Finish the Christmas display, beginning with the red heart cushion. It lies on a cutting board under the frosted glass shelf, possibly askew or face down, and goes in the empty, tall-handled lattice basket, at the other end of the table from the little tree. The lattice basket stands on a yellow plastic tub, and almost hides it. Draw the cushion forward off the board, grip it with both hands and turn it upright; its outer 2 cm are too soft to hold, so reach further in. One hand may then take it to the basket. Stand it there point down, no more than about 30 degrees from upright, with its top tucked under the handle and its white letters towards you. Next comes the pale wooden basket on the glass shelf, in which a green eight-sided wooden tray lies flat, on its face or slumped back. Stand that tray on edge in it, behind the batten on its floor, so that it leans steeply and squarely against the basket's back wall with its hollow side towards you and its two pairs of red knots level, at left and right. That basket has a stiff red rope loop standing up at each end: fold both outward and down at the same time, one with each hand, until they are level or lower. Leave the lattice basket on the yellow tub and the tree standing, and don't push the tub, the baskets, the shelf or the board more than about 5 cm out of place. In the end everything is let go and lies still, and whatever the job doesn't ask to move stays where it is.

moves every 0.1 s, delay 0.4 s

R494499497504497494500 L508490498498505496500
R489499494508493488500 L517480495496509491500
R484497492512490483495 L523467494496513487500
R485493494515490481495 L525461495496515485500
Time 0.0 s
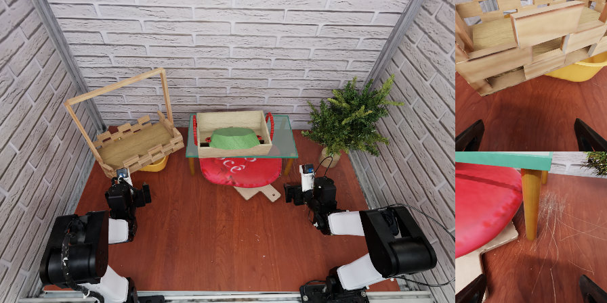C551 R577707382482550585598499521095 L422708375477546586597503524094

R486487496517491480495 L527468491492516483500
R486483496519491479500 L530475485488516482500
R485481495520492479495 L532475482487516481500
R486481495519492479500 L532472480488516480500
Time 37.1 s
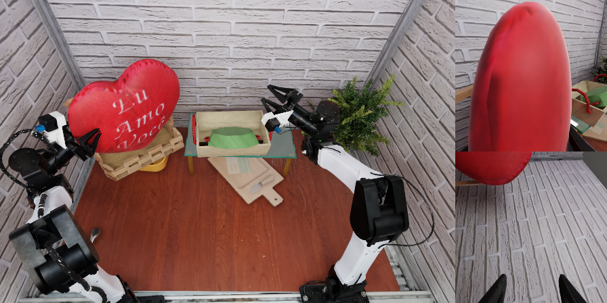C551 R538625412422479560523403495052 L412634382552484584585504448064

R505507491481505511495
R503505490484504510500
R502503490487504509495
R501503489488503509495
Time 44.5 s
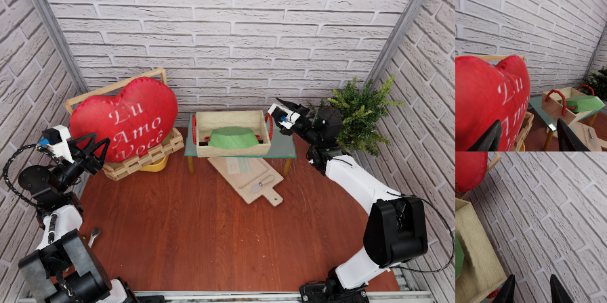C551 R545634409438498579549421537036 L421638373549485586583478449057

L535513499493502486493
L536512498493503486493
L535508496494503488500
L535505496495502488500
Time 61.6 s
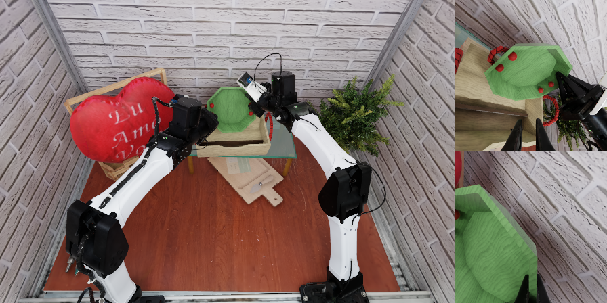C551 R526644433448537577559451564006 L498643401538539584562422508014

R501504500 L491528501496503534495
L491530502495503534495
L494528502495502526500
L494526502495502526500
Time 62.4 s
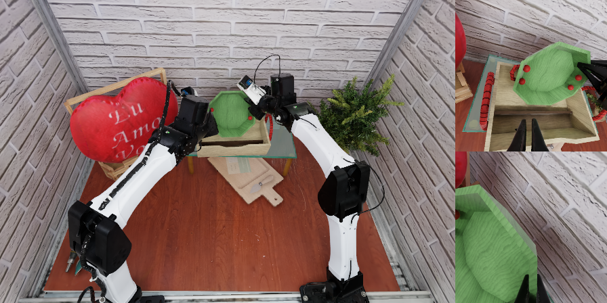C551 R526648432447542573559456568006 L492645399518551584593464501006

L495522502495501523500
L497520503495501516500
L500518503495500511500
L501518503495500507500
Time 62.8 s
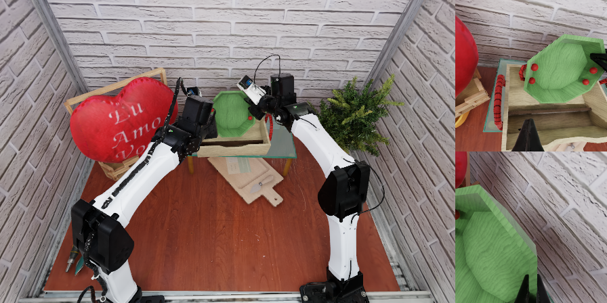C551 R526648432447542573559456568006 L490646399510553584598482500000

L502517503496500506500
L503518503496500505500
R500498499 L503516502496500504500
R500498499 L502511501497500503500
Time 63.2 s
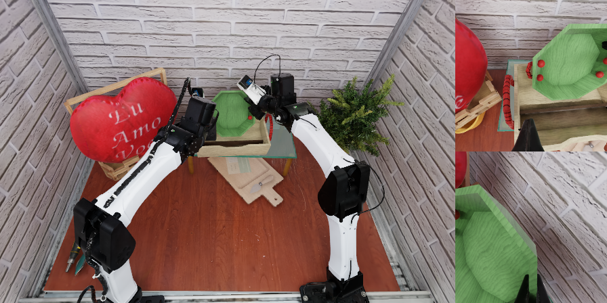C551 R526648433446541574559456568006 L489647398504555584600494499000

R500497499 L501503500
R500497499 L500497500
R500497499 L500496500
R500497499
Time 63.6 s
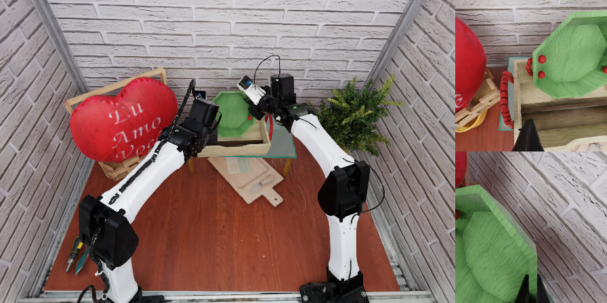C551 R526648433447542574559456568006 L489651399502558582600499499000

R500497499
R500497499
R500503504498500500495
R500508507496500500495
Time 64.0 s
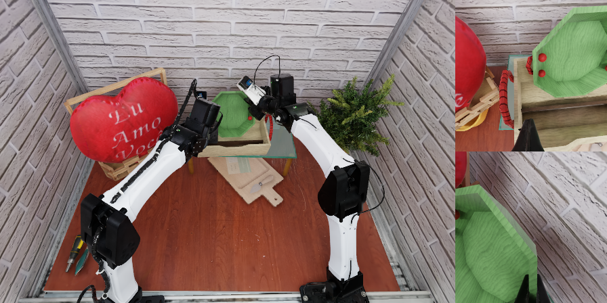C551 R526648433447542573559456568006 L489652399501558582600500499000

R500510508495500500495
R499517510494500500495
R499527510492500499495
R498532510491499499495
R498529508491499499495
R498526507493499500495
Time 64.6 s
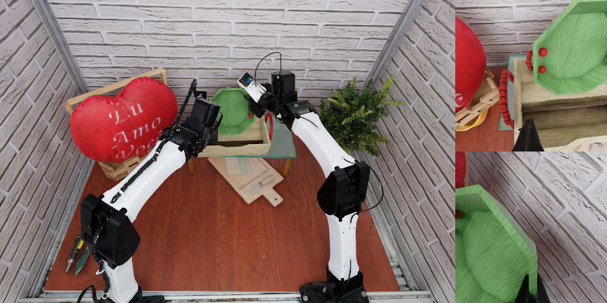C551 R526645433446540574559455567006 L489652399501558582600500499000

R499522505494499500495
R498522505495499501495
R498522505495499500495
R498521505495499500495
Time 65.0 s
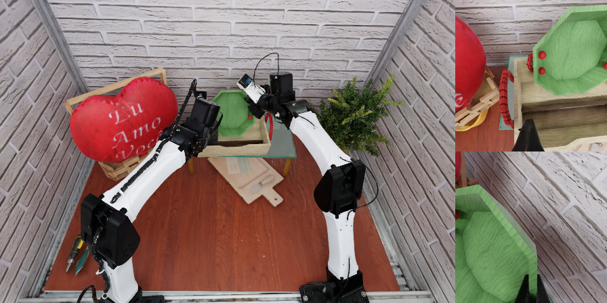C551 R526650435447544572559458569006 L489652399501558582600500499000

R498521505495499500495
R498521505495499500495
R498521505495499500495
R498521505495499500495
R498518504496499500495
R499511503
R501508502
R501508502
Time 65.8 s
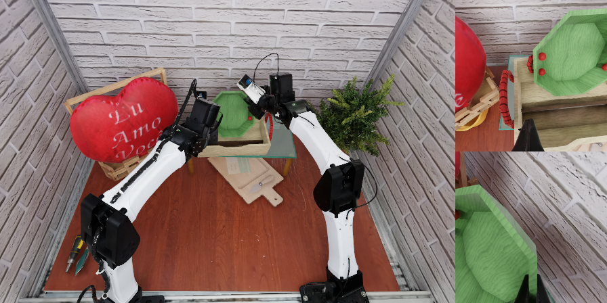C551 R526652435447545571559459570006 L489652399501558582600500499000

R501508502
R501508502
R501508502
R501508502
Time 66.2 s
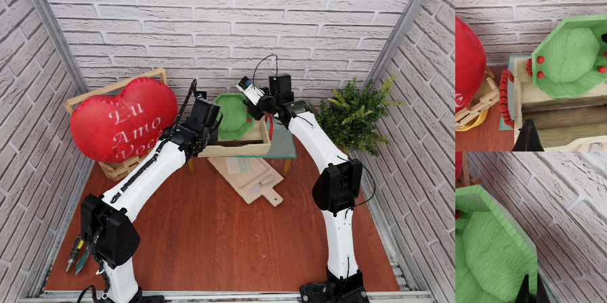C551 R525653436445546570558461571006 L489652399501558582600500499000

R500507502
R500507502
R500507501
R501505500
R501505500
R501505500
R501505500
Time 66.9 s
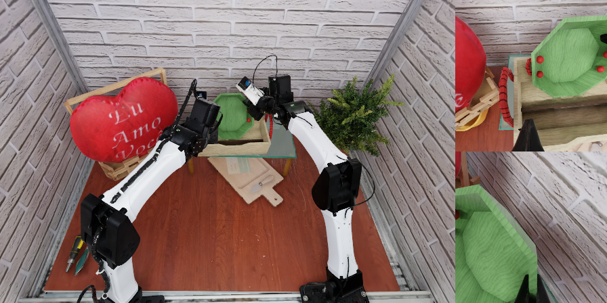C551 R525654436445546570558461571006 L489652399501558582600500499000

R501505500
R501505500
R501505500
R501505500
R501505500
R501504500
R501504500498500499514 L501502502
R501504500498500499506 L502504504
R501503499499500499532 L503505505
R500487496502500501524 L504507507
R506482487501499501515 L504509508
R512474481 L505512510
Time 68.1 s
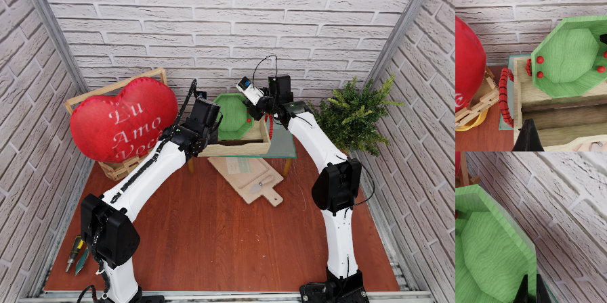C551 R525656437446548569558462572011 L489652399501558582600500499000

R516469475501500501500 L505514511
R517456474503501503500 L505517513
R511449474503505505500 L505516513
R507450475502508507500 L505515513498501500500
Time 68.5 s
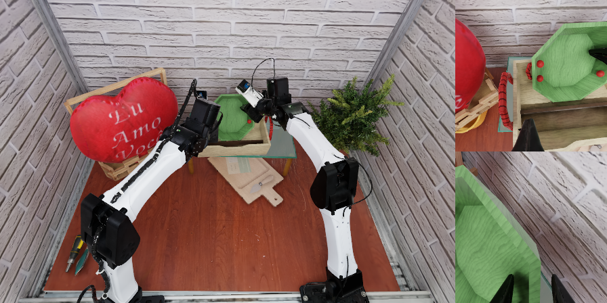C551 R526659437447550569558463572039 L490651400501557582600499499000

R501458478499512508500 L505513513
R498467480497515509500 L505511513
R493473480496518510495 L505511513
R492475479496520511495 L504510514
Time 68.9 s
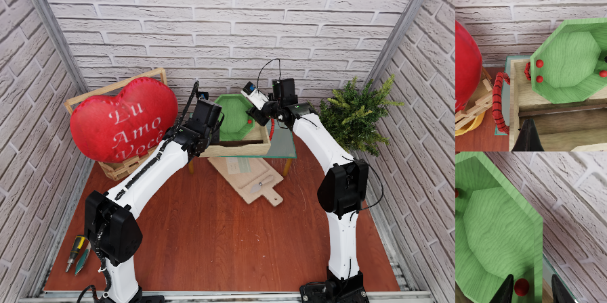C551 R531658432450554568561466572039 L491654401501557582600499499000

R497474479496522511486 L503510514
R500474478496523512488 L502510514
R501480476496522512483 L499510515
R501485474496522513488 L497511516
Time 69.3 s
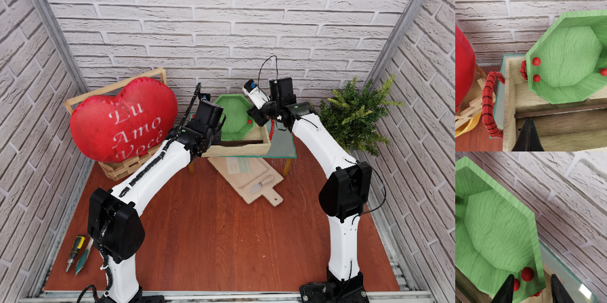C551 R531657428460558571573473563036 L492657403502558581600499498000

R505493473496521513487 L495512517
R507498474496519513493 L494514517
R505498478497514512500 L495513515
R505500481497510510494 L496513513
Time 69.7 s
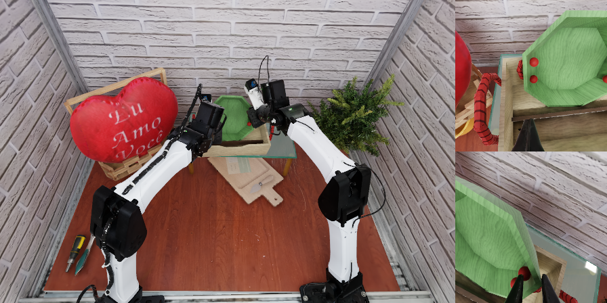C551 R533657424474560575587481545016 L492658405503558581600498498000

R505502482497508508494 L497513511
R505504483497507507494 L497514511
R504505484496506505494 L496515510
R504505485496505504494 L496516510497500502500
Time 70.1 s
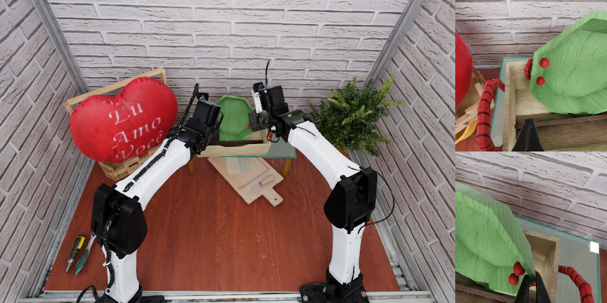C551 R536658420483560578596490528007 L491659407502557582600498498000

R505507485496504503494 L496517509497500502500
R506509484496504503494 L497517509497500502500
R506510485495504503494 L497516509497500501500
R505509486495503502494 L497514508
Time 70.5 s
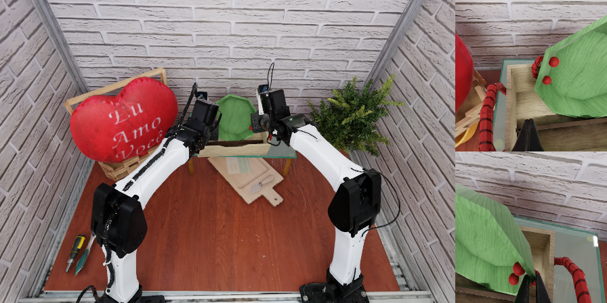C551 R538659419486559579598496521007 L490659409503556582600497498000

R503508487495502501494 L497514508
R502508487495501500494 L498513507
R502508487495501500494 L499513507
R502508487495501500494 L499513507
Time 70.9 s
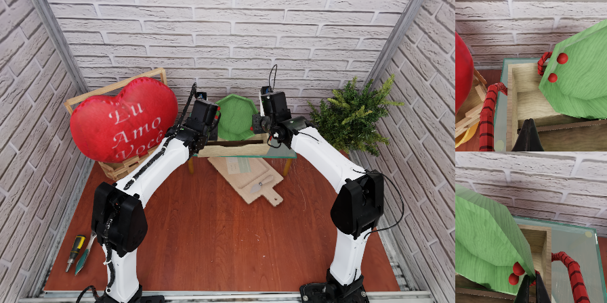C551 R539660418487559580599499517007 L489660409503557582600498499000

R502508487495501500494 L499513507
R503508488495501500494 L499510506
R502507489495500499494 L499504504
R501506490496499498494 L500497502
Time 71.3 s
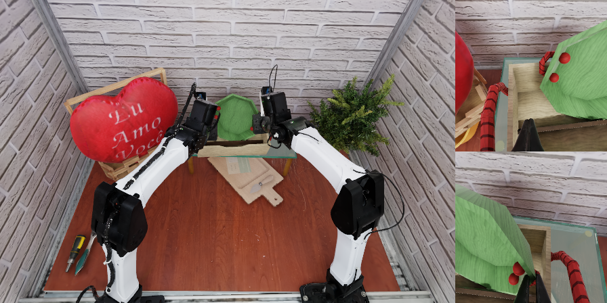C551 R539660418487558580599500516007 L489660410503557582600497499000

R500506492496498497494 L500494501
R500505493497498497494 L500495501
R499505495497498497494 L500497500
R499505496498498497494 L500498500
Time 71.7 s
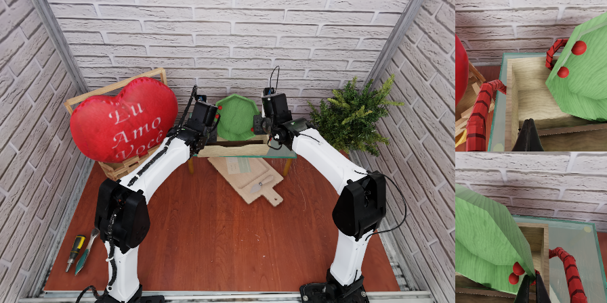C551 R540660417488559580599502513007 L488665411502560580600499499000

R498504497498498498494
R498504498498498498494
R498504498498498498494
R498504498
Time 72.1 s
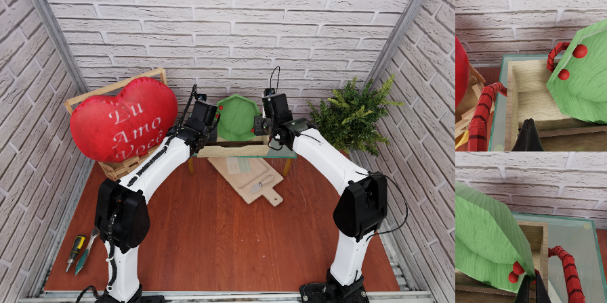C551 R540660416488560579599502513007 L489664411502559580600498498000

R498504499
R498504499
R498504499
R498504500
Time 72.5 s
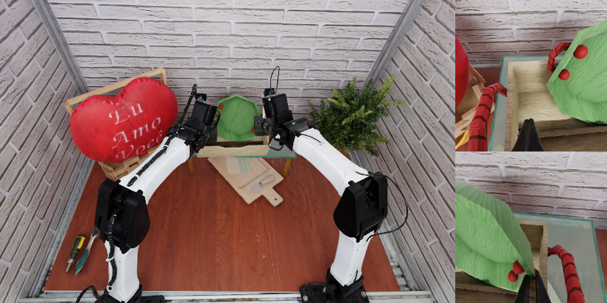C551 R541660415488561579599501514006 L489664411502559581600498498000

R498504500
R498504500
R498504501
R498504501
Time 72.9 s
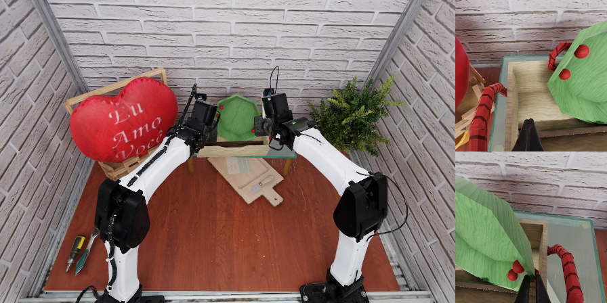C551 R541660415489561578599500514006 L489664411502559581600498498000

R498503501
R495501502500500501514
R492497503
R488493505501500502510
R488472518508502506500
R495463524513504508500
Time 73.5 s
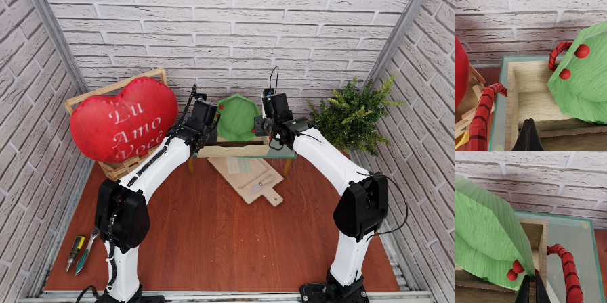C551 R541661415489562578599499515007 L489664411502559581600498498000

R500455527517505510500
R502451528519506511500
R502451528519506511500
R502451528519506511500
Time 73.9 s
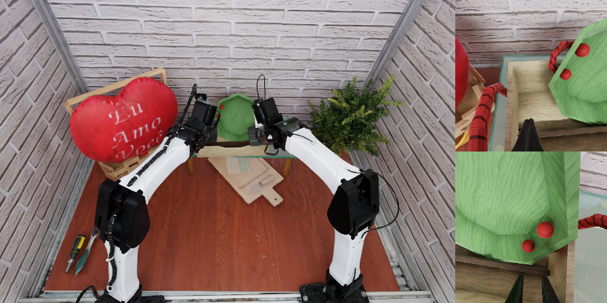C551 R537670408491575566598494521019 L489664411502559581600498498000

R502451528519506511500
R500451528519505511500
R499454527519504510500
R497460523517503508500
R495467518515502507500
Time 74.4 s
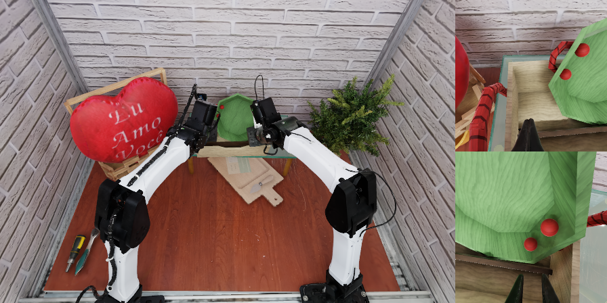C551 R536671408491575565598494520019 L489664411502559581600498498000

R494471514513501506500
R494475511511500505500
R495479508508500504500
R496486505506500503500
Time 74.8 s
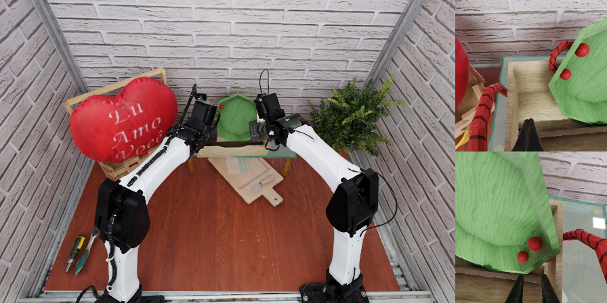C551 R538666412491571570599497516019 L489664411502559581600498498000

R497493503503499502500
R498498501
R499502500
R499504499
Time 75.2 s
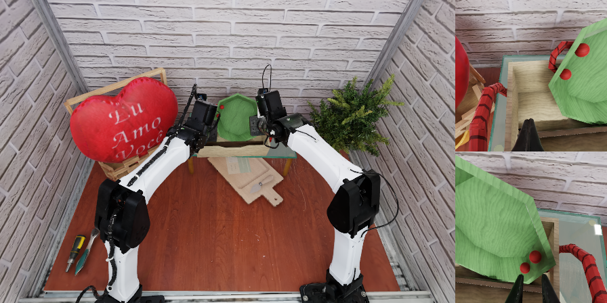C551 R537660415489564576599499515019 L489664411502559581600498498000

R499504499
R499504499
R499504499
R499504499
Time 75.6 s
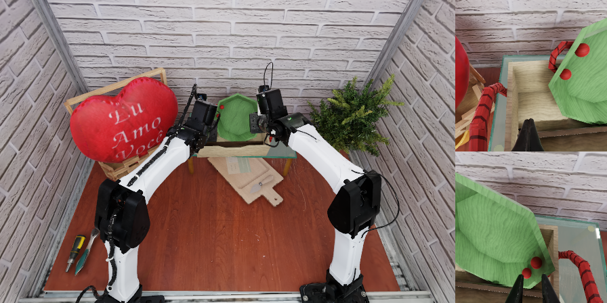C551 R536658416488562578599500515019 L489664411502559581600498498000

R499504499
R500504499
R500504499
R501504499
R501503500
R501498503504495498500
R502492507510490496500
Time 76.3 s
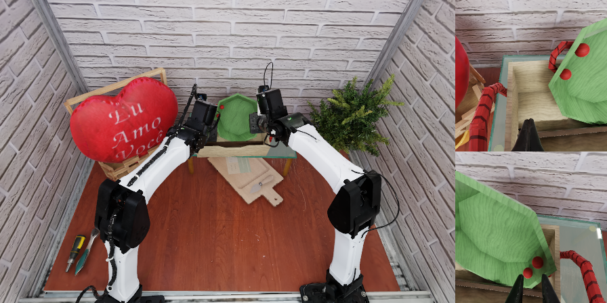C551 R536658416487562577599501516019 L489664411502559581600498498000

R502487510514486496500
R501478513518483496500
R498469515521481497504
R496468515522480497500
